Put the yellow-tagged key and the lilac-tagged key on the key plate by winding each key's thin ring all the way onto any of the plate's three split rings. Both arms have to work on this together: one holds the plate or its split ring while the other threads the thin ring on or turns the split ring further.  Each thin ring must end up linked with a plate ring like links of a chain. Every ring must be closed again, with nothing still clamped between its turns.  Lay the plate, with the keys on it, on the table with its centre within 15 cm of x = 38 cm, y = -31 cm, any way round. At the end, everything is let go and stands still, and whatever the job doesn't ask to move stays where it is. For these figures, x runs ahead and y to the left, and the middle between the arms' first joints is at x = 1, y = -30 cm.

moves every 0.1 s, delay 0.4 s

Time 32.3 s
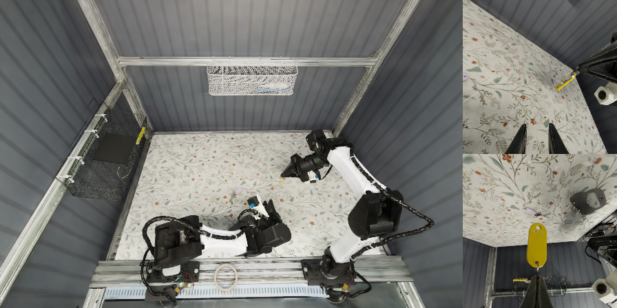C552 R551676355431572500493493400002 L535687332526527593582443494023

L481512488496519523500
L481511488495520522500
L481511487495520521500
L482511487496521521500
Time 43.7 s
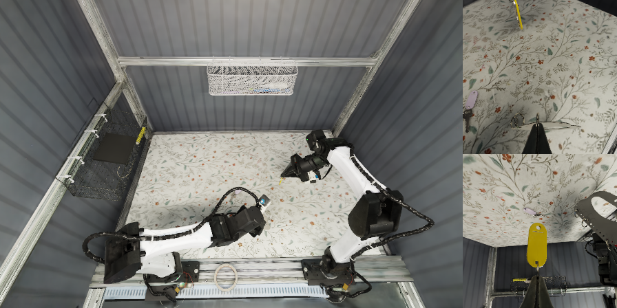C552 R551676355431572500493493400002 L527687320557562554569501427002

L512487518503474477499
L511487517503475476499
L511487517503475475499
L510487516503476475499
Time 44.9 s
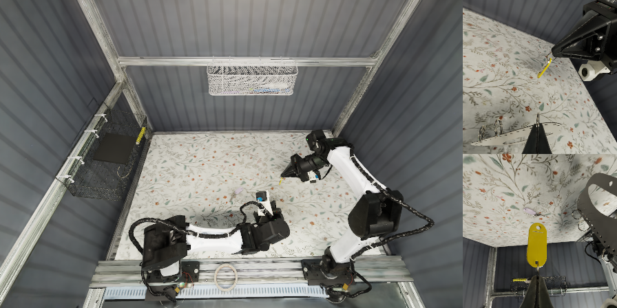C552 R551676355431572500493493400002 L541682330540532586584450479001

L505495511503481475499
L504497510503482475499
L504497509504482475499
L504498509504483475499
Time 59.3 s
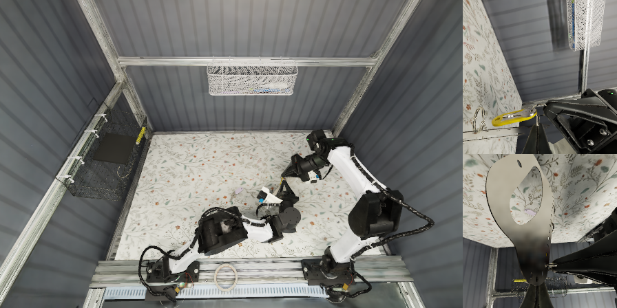C552 R552676356431572500492493401002 L554680351512497599520402494002

L497516500498498506499
L497516500498498506499
L495518500497497510499
L493520499496497515499
L491522499495496519499
L489524499495496523499
R501498502 L488526499495495525499
R501499502 L487528500494495526499
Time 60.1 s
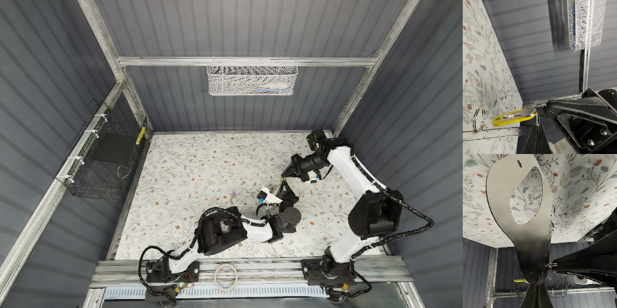C552 R552676355431572500492493401002 L554680351512497599521402495002

R501499501 L486530500494494527499
R501499501 L485532500494494529499
R502499502 L486532500495494525499
R502499502 L486531500495494522499
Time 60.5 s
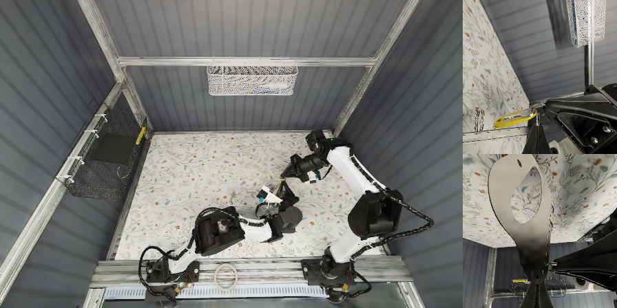C552 R551676355431572500493493400002 L553680351512500599530405496002

R502498503 L486531501496494519499
R503498503 L487531501496494518499
R503498503 L487531501496494517499
R503498503 L487531501496494517499
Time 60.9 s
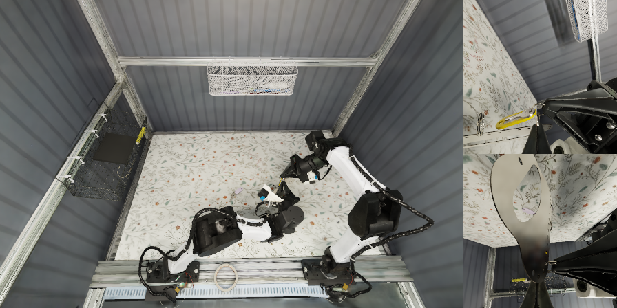C552 R551676355430572499494492400002 L553680350512503599540408498002

R503498503 L487530501496494516499
R503498503 L487530501497494516499
R503498503 L486531501494492519499
R503498503 L485531501492491521499
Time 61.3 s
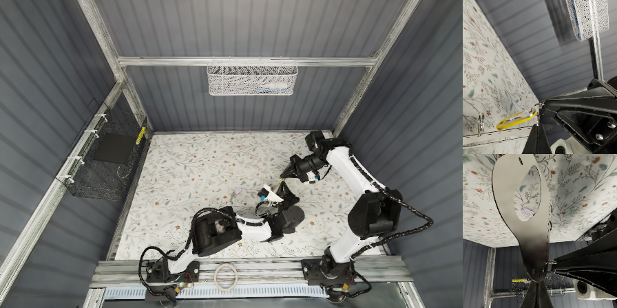C552 R551677355430572499494492400002 L553680350512503599541409498002

R503498503 L484531501490489524499
R502498502 L482532500489489525499
R502498502 L480533499489489526499
R501498501 L479533499489489526499
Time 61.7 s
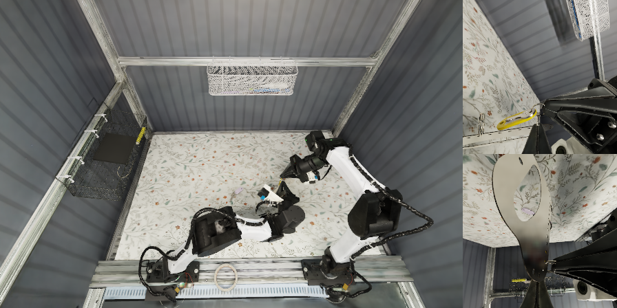C552 R551677355430572499494493400002 L553680351511504599543410499002

R501498501 L479534499491491524499
R501498501 L479534499494492522499
R502499501 L480535499496493520499
R502499502 L480535499497494520499
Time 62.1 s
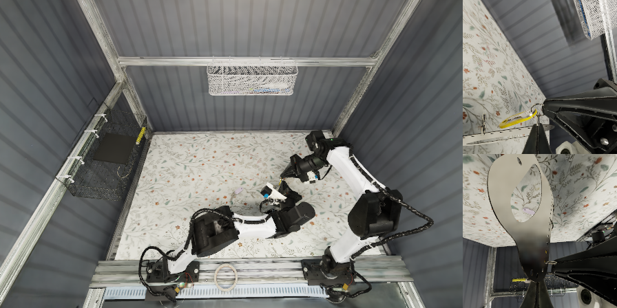C552 R551677355430572499494493400002 L553680351505514599550414510002

R502499502 L480535500497494520499
R502499503 L480535500497494520499
R502499503 L480535500497494520499
R502499503 L480535501497494520499
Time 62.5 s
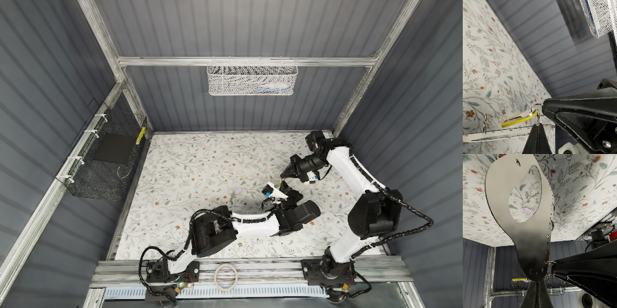C552 R551676355430571499494492401002 L553679350503517598552416513002

R502499503 L480535501498494520499
R502499503 L480535501498494520499
R502499503 L478535501499495522499
R502499503 L477536501501497523499
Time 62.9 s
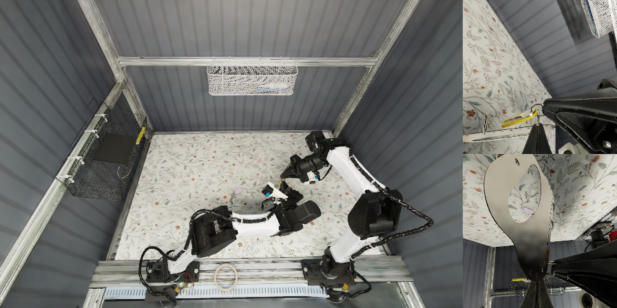C552 R551676355430571498494492401002 L553679350503517598552416513002

R502499503 L475537502502498525499
R502499504 L475535502503499526499
R504499505 L475536503503498527499
R506500505502502498499 L475537504503498528499
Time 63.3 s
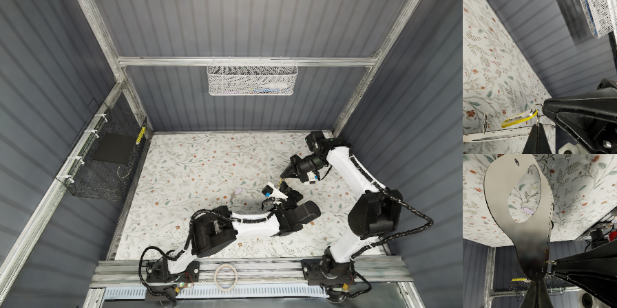C552 R551676354430571498494492401002 L553679350503517599552415512002

R506501506503502498499 L474538505503497529499
R506501507503502497499 L473538506503496530499
R507501507503502497499 L473538507501494528499
R507502508503502497499 L474538507499492526499
